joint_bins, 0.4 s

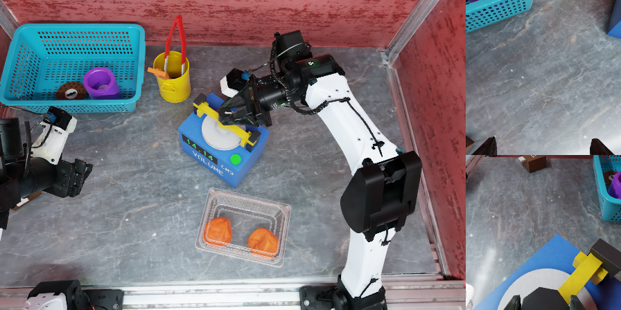R joints 18 120 109 -61 -59 -68, 387 -28 206, -12 86 -50, 99 13 0, 29. L joints 3 61 62 -58 13 19, 266 280 213, 53 -19 -82, -34 -94 -1, 62. Camera 13 2 851, 39 -6 -92, -2 -100 6

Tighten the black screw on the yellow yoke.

128 128 128 130 128 130 66 128 128 128 128 128 128 178
